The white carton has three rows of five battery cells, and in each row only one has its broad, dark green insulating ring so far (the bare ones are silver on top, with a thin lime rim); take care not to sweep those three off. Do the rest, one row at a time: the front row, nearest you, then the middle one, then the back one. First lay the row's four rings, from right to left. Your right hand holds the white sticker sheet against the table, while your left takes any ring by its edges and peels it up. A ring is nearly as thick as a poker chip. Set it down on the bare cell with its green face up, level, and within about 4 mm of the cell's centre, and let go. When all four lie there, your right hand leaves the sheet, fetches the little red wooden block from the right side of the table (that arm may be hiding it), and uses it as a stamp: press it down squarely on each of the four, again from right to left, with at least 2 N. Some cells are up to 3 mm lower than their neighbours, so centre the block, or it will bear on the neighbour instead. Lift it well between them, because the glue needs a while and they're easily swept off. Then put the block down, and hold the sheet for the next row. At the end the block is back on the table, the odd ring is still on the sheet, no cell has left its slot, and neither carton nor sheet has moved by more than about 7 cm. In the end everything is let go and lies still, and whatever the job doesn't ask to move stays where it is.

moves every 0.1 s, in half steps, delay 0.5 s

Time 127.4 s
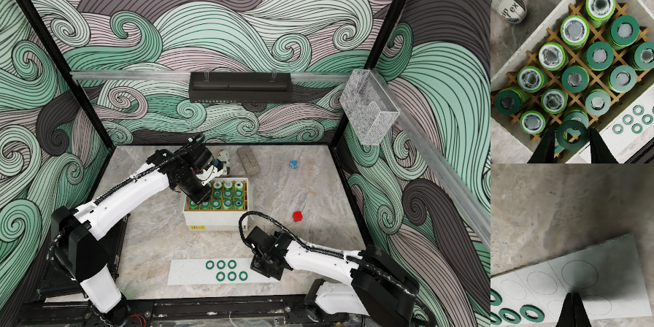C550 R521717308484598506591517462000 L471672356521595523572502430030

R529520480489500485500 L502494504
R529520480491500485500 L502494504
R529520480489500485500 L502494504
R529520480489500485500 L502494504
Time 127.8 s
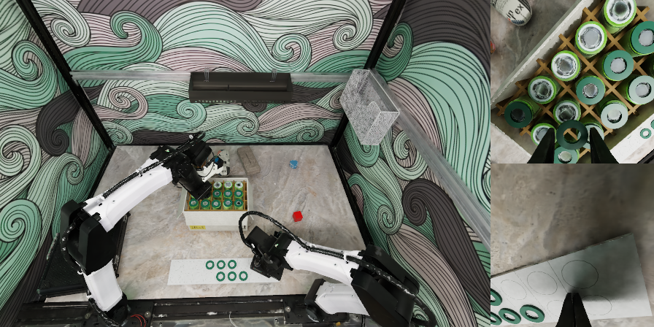C550 R521717308484598506591517462000 L470674359519596522571502430030

R529520480489500485500 L502494504
R529520480489500485500 L502496504
R529520480489500485500 L502496502
R529520480491500485500
R529520480489500485500
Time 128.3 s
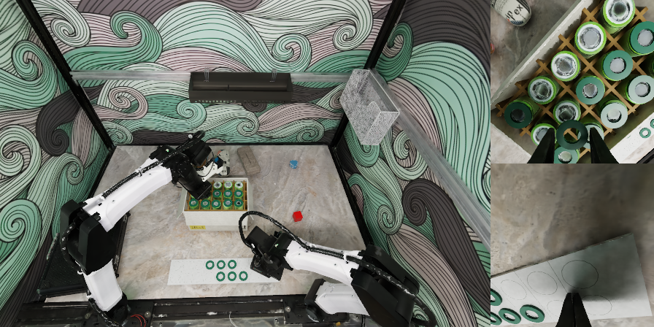C550 R521717308484599506591517462000 L470674359520595522571501429030

R529520480489500485500 L503508510498498500500
R529520480489500485500 L505518518
R529520480491500485500 L507526518496498502500
R529520480491500485500 L503534514492498504500
R529520480489500485500 L502528506494498504500
R529520480489500485500 L500520504494500504500
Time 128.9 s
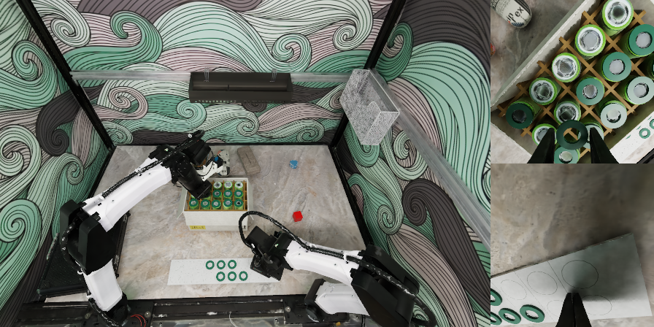C550 R521717308484599506591517462000 L471673360521595522571501429030

R529520480491500485500 L498512500
R529520480489500485500 L498510500
R529520480489500485500 L496512496
R529520480491500485500 L496510496
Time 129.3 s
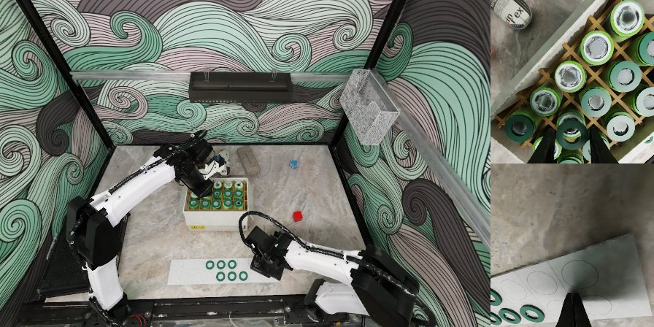C550 R521717308484599506591517462000 L472676362520596521571500430030

R529520480491500485500 L496510494
R529520480489500485500 L498508496
R529520480489500485500 L498504496
R529520480489500485500
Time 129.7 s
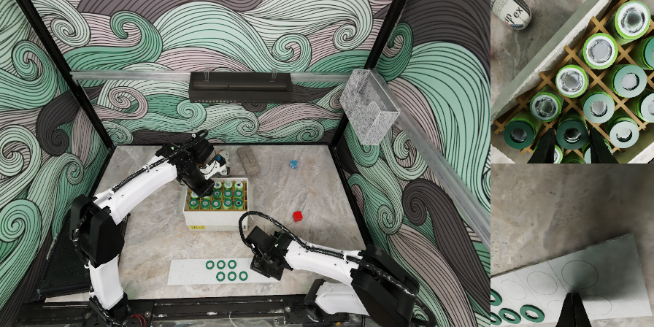C550 R521717308484599506591517462000 L472677363520596521571500430030

R529520480489500485500
R529520480489500485500
R529520480491500485500
R529520480491500485500 L500500500500500500504
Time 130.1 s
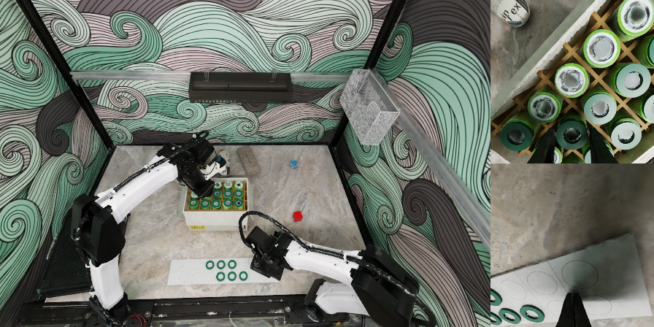C550 R521717308484599506591517462000 L472678363519596519571500430030

R529520480489500485500
R529520480489500485500
R529520480491500485500
R529520480491500485500
R529520480489500485500
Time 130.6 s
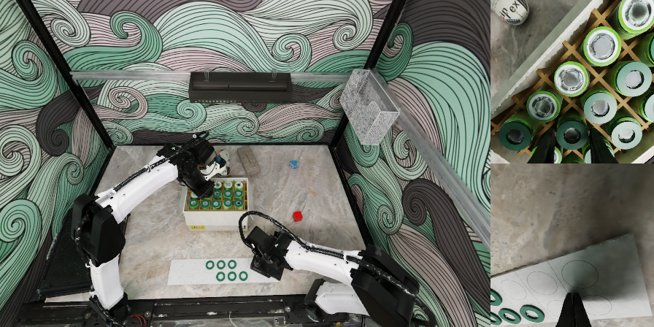C550 R521717308484599506591517462000 L471678363519596519571500430030

R529520480489500485500
R529520480491500485500
R529520480489500485500
R529520480489500485500
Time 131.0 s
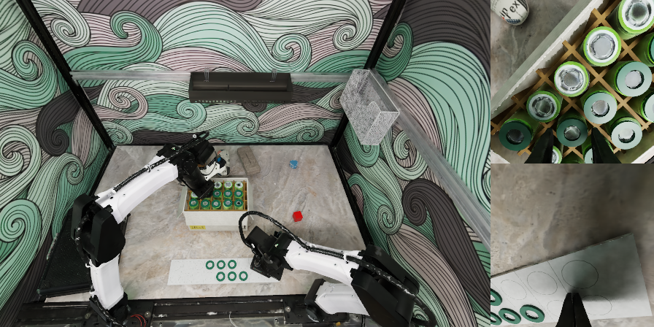C550 R521717308484599506591517462000 L471678363519596519571500430033

R529520480491500485500
R529520480489500485500
R529520480489500485500
R529520480491500485500
R529520480491500485500 L500490500504500498500
R529520480489500485500 L500480500506500496500
R529520480489500485500 L500462500510498495500
R529520480491500485500 L500444500515498491500
R529520480491500485500 L503430474515496491500
R529520480489500485500 L507418448513492491500
R529520480489500485500 L519428405513488489500
R529520480491500485500 L529450367511486487500
R529520480491500485500 L546488356513490481500
R529520480489500485500 L563508373519492473500
R529520480489500485500 L555556405517492473500
R529520480489500485500 L548594428515492477500
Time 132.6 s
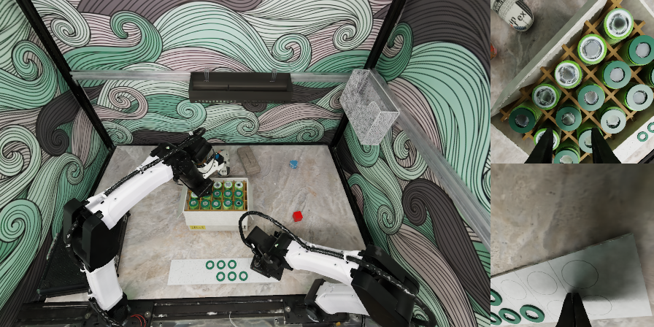C550 R521717308484599506591517462000 L472671360522595523572500431033

R529520480491500485500 L527628443509492484500
R529520480489500485500 L517640449507494490500
R529520480489500485500 L506622456506496496500
R529520480491500485500 L502604464506498498500
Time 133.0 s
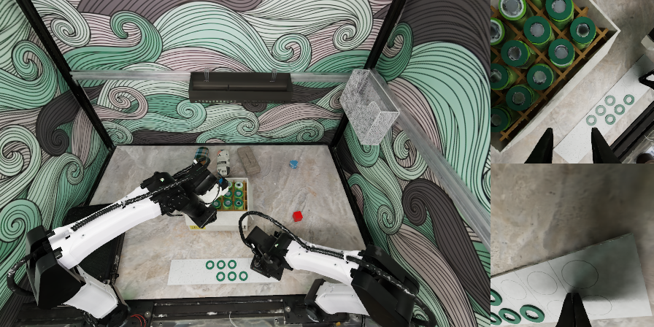C550 R521717308484599506591517462000 L479672333529593524570497428033

R529520480491500485500 L499574482506496500500
R529520480489500485500 L491560489504496504500
R529520480489500485500 L496530502506496502500
R529520480491500485500 L500512506506496498500
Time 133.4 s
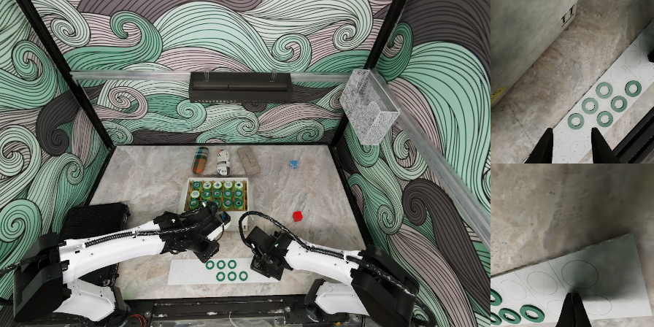C550 R521717308484599506591517462000 L479697318527594520569496428033

R529520480489500485500 L502502506506496498500
R529520480491500485500 L498502504506496498500
R529520480489500485500 L496504504506496500500
R529520480489500485500 L496504504506496500500
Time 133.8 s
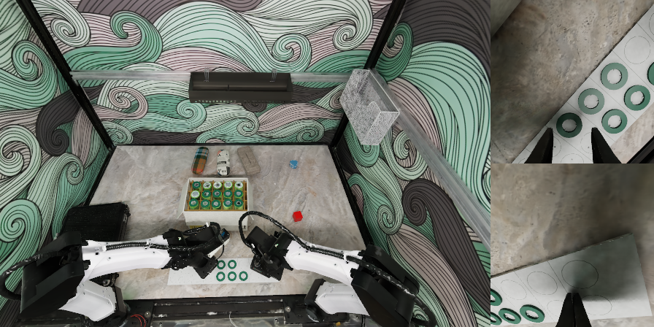C550 R521717308484599506591517462000 L477711312524595518568497427033

R529520480491500485500 L496502502
R529520480489500485500
R529520480489500485500
R529520480491500485500 L500496502
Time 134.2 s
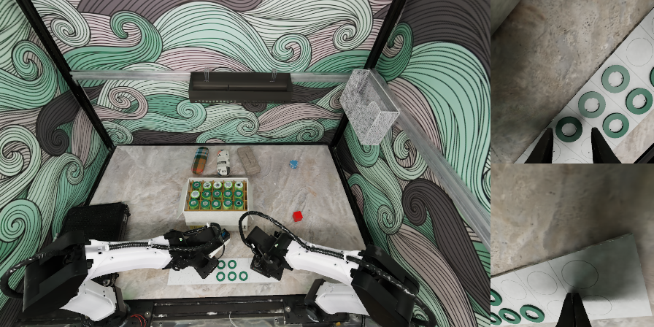C550 R521717308484599506591517462000 L478711313524595519568497427033

R529520480491500485500 L502496502
R529520480489500485500 L502496500
R529520480489500485500 L500496500
R529520480489500485500 L500496500
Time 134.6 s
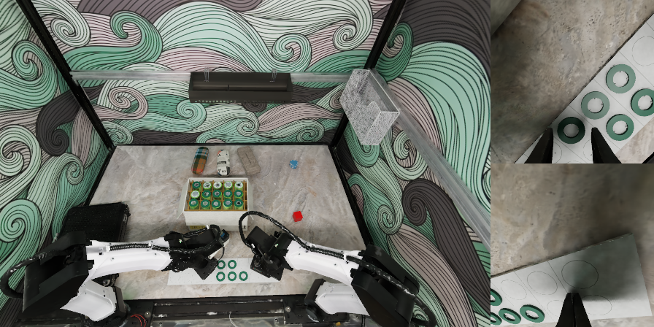C550 R521717308484599506591517462000 L477712313523595521569499428033

R529520480491500485500
R529520480491500485500
R529520480489500485500
R529520480489500485500
R529520480491500485500
R529520480489500485500 L498508498498502502507
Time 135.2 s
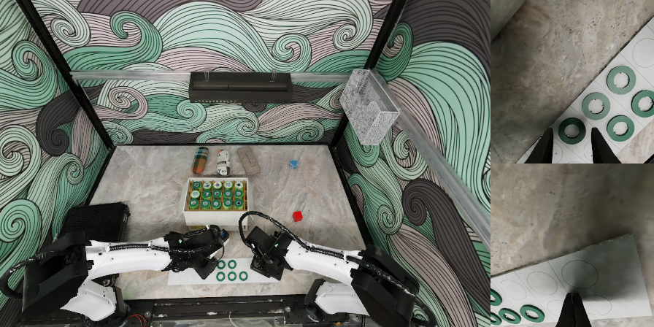C550 R521717308484599506591517462000 L477712313524595522570499428033

R529520480489500485500 L498514496496502506507
R529520480491500485500 L496520494496502508500
R529520480491500485500 L494524494494502508500
R529520480489500485500 L494526494493502510500
R529520480489500485500 L494524494493502510500
R529520480489500485500 L496520494496502508500
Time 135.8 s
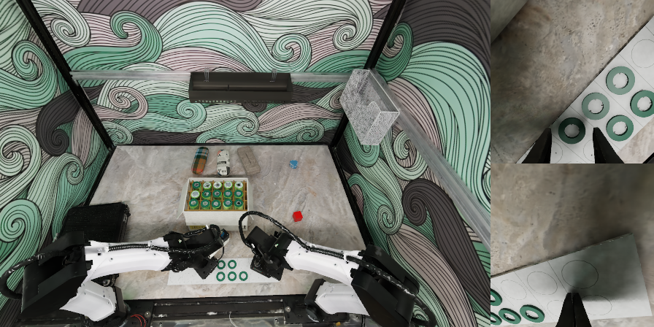C550 R521717308484599506591517462000 L477712313524595522570499428038

R529520480491500485500 L498514496496502506500
R529520480491500485500 L498512496
R529520480491500485500 L498512496
R529520480491500485500 L498510496
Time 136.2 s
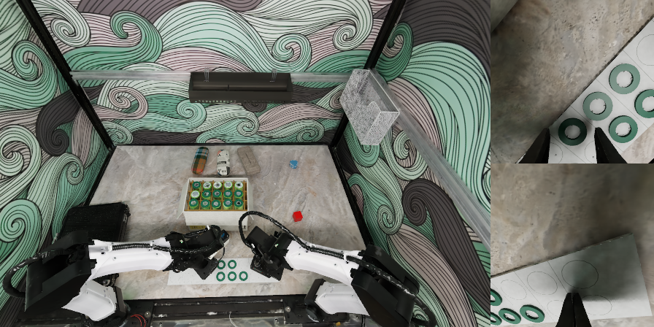C550 R521717308484599506591517462000 L477713313522595521570499428040

R529520480489500485500 L498508496
R529520480489500485500 L502504498
R529520480491500485500
R529520480489500485500 L504498500
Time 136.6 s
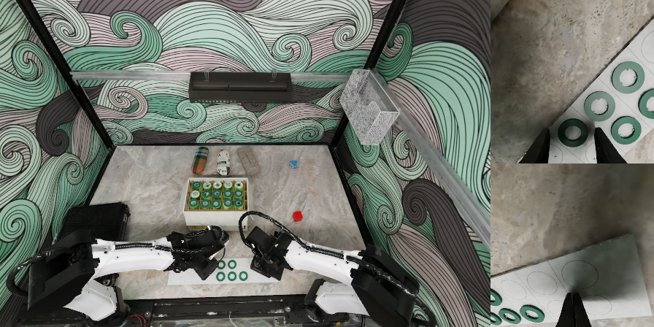C550 R521717308484599506591517462000 L476714313521596520570500428040

R529520480489500485500
R529520480489500485500
R529520480489500485500
R529520480491500485500 L502498500500500498488
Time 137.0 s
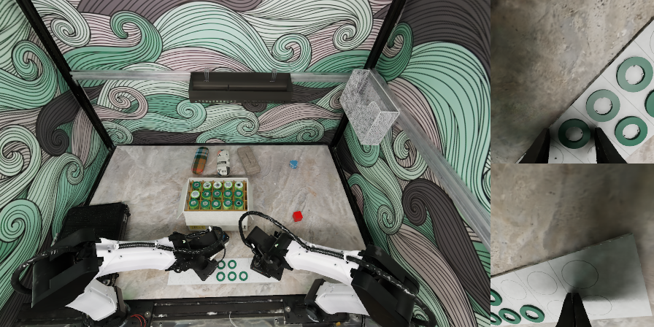C550 R521717308484599506591517462000 L476716312519596519570500428040

R529520480489500485500 L502500500500500498488
R529520480489500485500 L502500500500500498494
R529520480489500485500
R529520480489500485500
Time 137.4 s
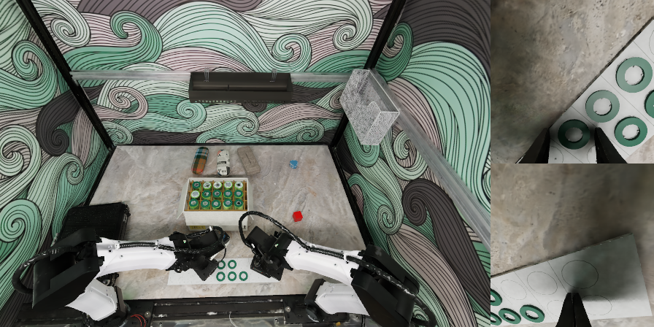C550 R521717308484599506591517462000 L476716312519596519569501428040

R529520480489500485500
R529520480489500485500 L508494496493502490500
R529520480489500485500 L517488489485506481500
R529520480489500485500 L515474491485504473500
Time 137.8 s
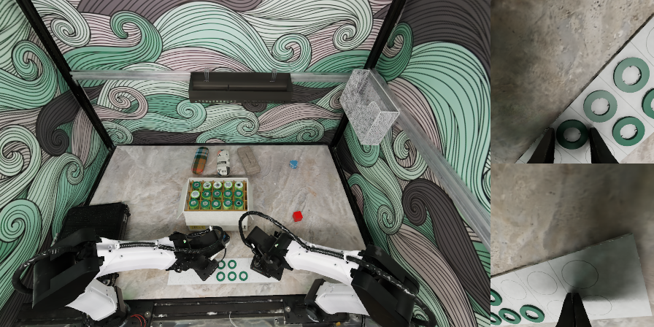C550 R521717308484599506591517462000 L476716312519596518569500428030

R529520480489500485500 L513462491486502467500
R529520480489500485500 L497448490497500474500
R529520480491500485500 L478444493509496484500
R529520480489500485500 L451438483504498506500
R529520480489500485500 L427436474493498524500
R529520480489500485500 L435400482490506530500
R529520480489500485500 L452362495494516528500
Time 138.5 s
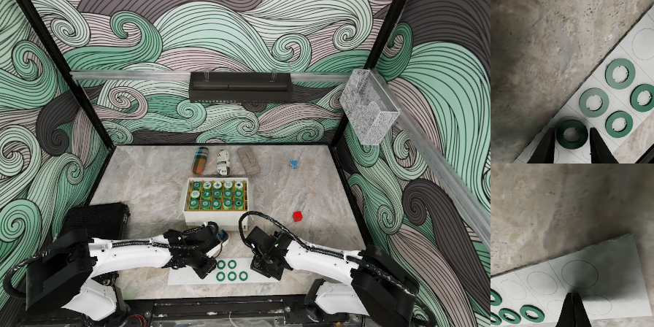C550 R521717308484599506591517462000 L477712312528595513568490428030

R529520480489500485500 L478340545507518514500
R529520480489500485500 L488338581514518503500
R529520480491500487500 L465394620512510509500
R529520480491500485500 L446448641505502516500
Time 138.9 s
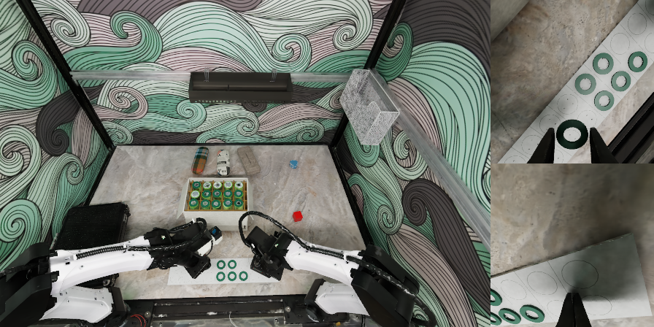C550 R521717308484599506591517462000 L473701310530594514568489427030

R529520480489500485500 L436496645499498520500
R529520480489500485500 L438508641497496516500
R529520480489500485500 L455506624500496508500
R529520480491500485500 L470500611504496500500
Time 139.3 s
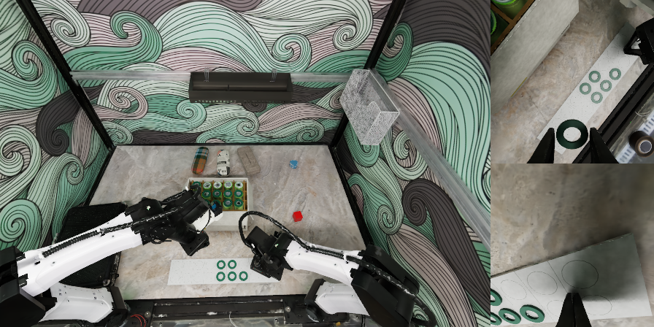C550 R521717308484599506591517462000 L474673321532593520564494423030

R529520480491500485500 L480508567500498500500
R529520480489500485500 L484516535496500500500
R529520480489500485500 L493512512
R529520480489500485500 L498506506
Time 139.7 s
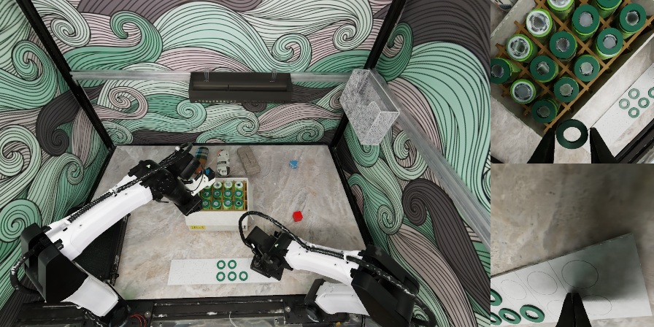C550 R521717308484599506591517462000 L465671348523595523569501428030

R529520480491500485500
R529520480489500485500
R529520480489500485500
R529520480489500485500
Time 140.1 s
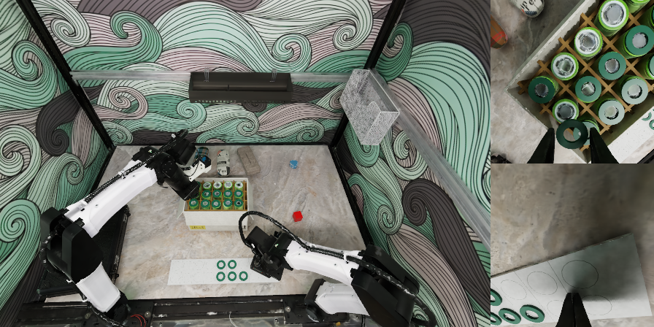C550 R521717308484599506591517462000 L461673359520595524571502430030

R529520480489500485500
R529520480491500485500
R529520480491500487500
R529520480489500485500
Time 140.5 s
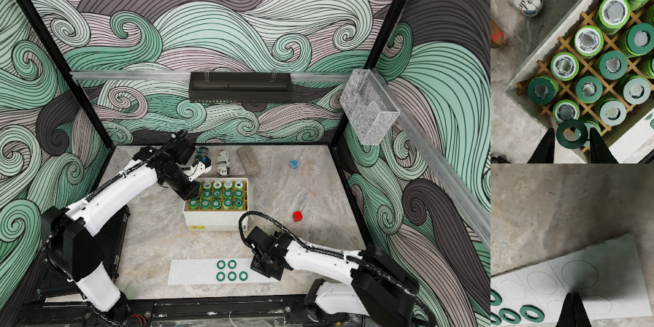C550 R521717308484599506591517462000 L461673359521595523570502429030

R529520480489500485500 L502496502
R529520480489500485500
R529520480491500485500
R529520480489500485500
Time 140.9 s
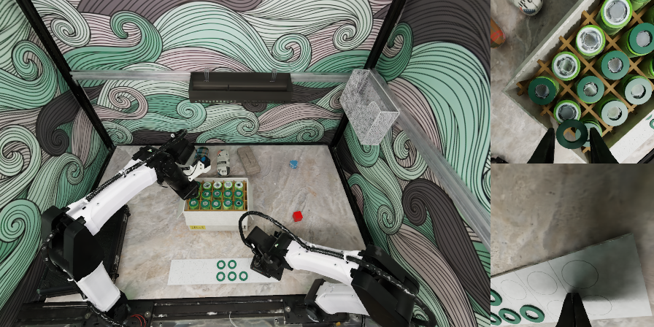C550 R521717308484599506591517462000 L461673359521595522571501429030

R529520480489500485500
R529520480491500485500
R529520480489500485500 L502510508498498502500
R529520480489500485500 L503520516496498504500
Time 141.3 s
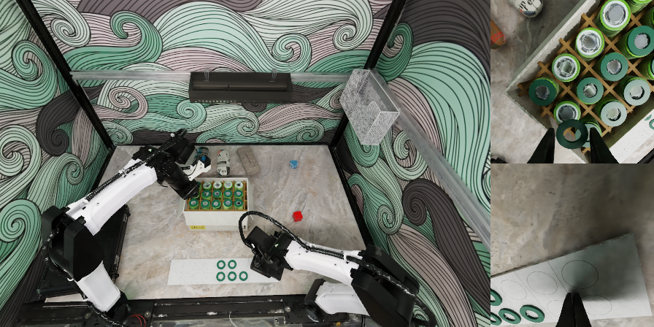C550 R521717308484599506591517462000 L461673360522595523571501429030

R529520480489500485500 L503526518494498504500
R529520480491500487500 L499528514494498504500
R529520480491500487500 L498518506
R529520480489500485500 L498510502498498502500
R529520480489500485500 L500504502
R529520480489500485500 L498504500
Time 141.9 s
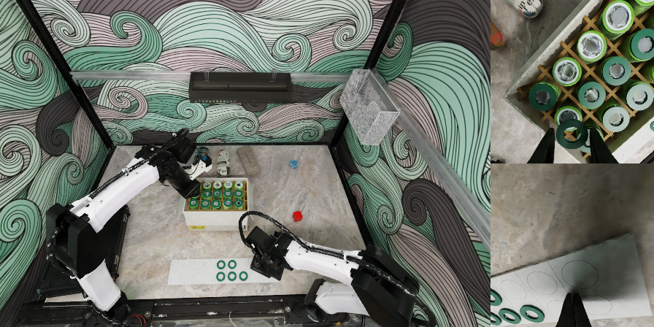C550 R521717308484599506591517462000 L462675361521595522571500429030

R529520480489500485500
R529520480489500485500
R529520480489500485500
R529520480491500485500
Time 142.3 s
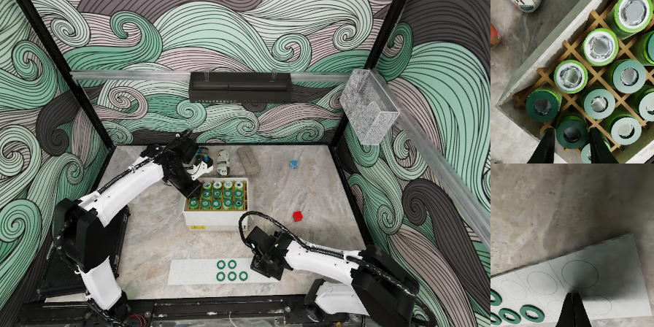C550 R521717308484599506591517462000 L461678362520596519571500430030

R529520480489500485500
R529520480489500487500
R529520480489500485500 L498500500500500500504
R527520479489500485500
R527520479489500487500
R529520480491500487500
R529520480491500485500
R527520479489500485500
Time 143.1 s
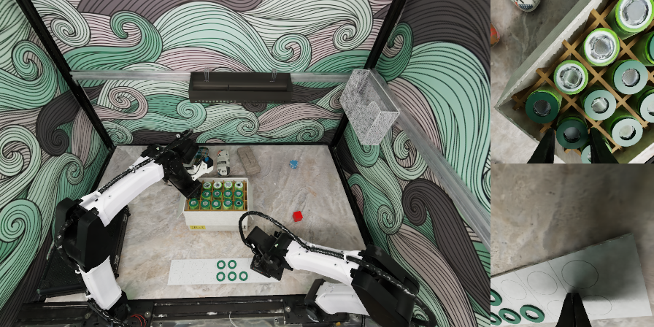C550 R521717308484599506591517462000 L462678362520596519571499430031

R529520480489500485500
R529520480489500485500
R529520480489500485500
R529520480489500487500
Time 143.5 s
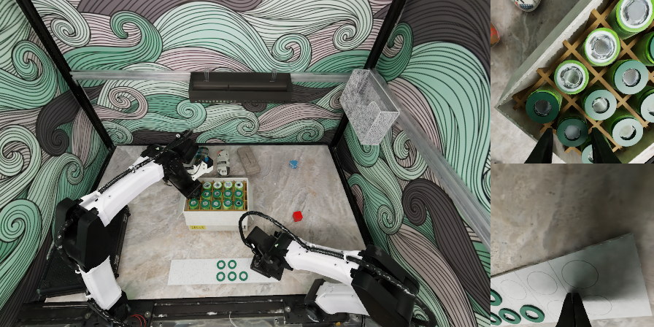C550 R521717308484599506591517462000 L461678362520596519571499430034

R529520480489500487500
R529520480489500485500
R527520479489500485500
R527520479489500487500
R502490498502500502500 L500490498502500500500
R475462515513498519500 L500480500506500498500
R467440520523498527500 L500462500510500495500
R465426524526498533500 L500446500514500493500
R489418527527476513500 L476438491514488493500
R512414531530454492500 L453436481512478495500
R550426575544432470500 L406464457506466498500
R584442617556416461500 L369498435498456502500
R614466648563416453500 L348526420492454504500
R618472657567412450500 L348528422494454504500
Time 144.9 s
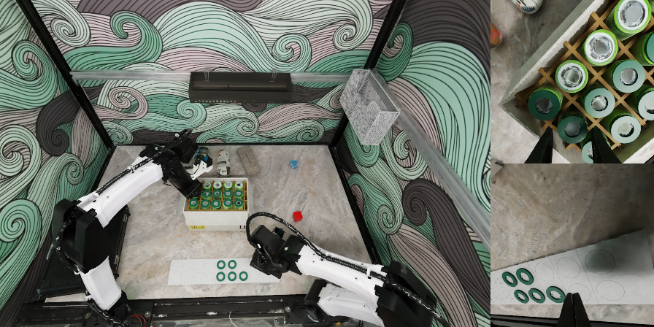C550 R518708311471594516588533466000 L461676362521596521571500430034

R618478653557426455500 L358528428496460504500
R620480649550442461500 L365526433498464502500
R604486622536462472500 L387522444500472502500
R583488599525476483500 L406520453500478502500
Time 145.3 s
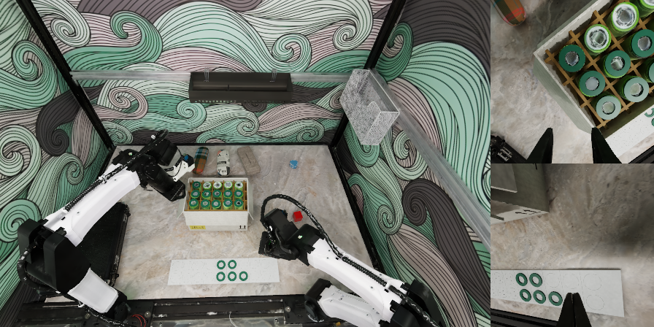C550 R527698324474592529595529493000 L446672355518595526582500443034

R550490575516484493500 L440514467502488500500
R533492558510490499500 L459510476500492500500
R512488543510490503500 L483504487
R500484534510492505500 L496500494
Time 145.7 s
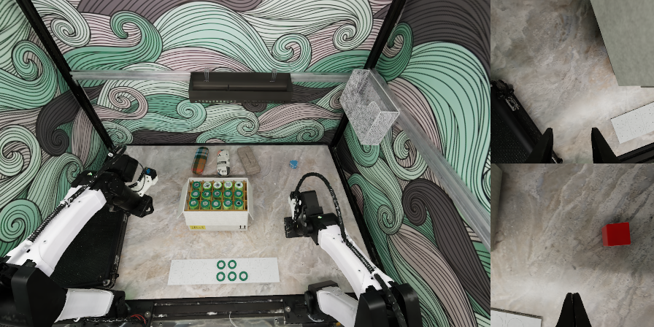C550 R551699344488590542599505516000 L421677343510596525594499466034

R492482528512492505500 L504500496
R493480526510492505500 L506500496
R493482526510494505500 L504500496
R493482524508494504500 L504500496
